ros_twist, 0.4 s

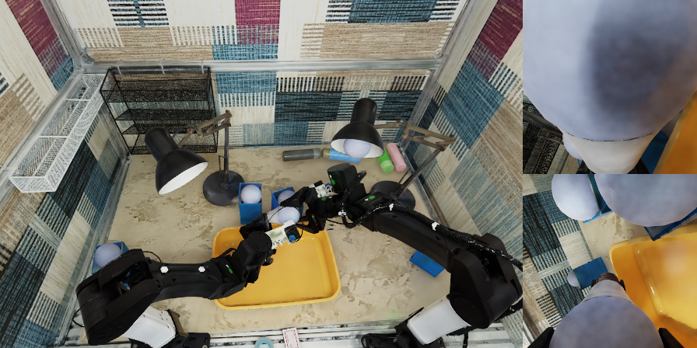R 295 -6 187, 16 84 -51, -36 -44 -83, 66. L 293 62 152, 93 -24 -26, -34 -43 -84, 24. Camera -163 71 886, 65 0 -76, 1 -100 0

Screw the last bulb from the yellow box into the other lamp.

right_twist: {linear: {x: -0.002, y: -0.001, z: -0.002}, angular: {x: 0.00, y: 0.00, z: 0.01}}
right_gripper: {position: 0.060}
left_twist: {linear: {x: 0.002, y: 0.002, z: 0.003}, angular: {x: -0.01, y: -0.01, z: 0.01}}
left_gripper: {position: 0.056}
